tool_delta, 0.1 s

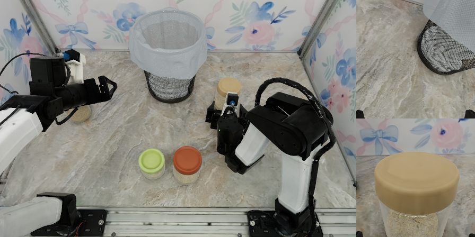R 177 644 495, 16 15 98, 99 -1 -16, 92. L -231 521 465, 34 58 74, 91 -39 -11, 94. Camera 714, 0 83 56, 100 0 0

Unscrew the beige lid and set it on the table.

R498495529499500499501 L500500500500500500500
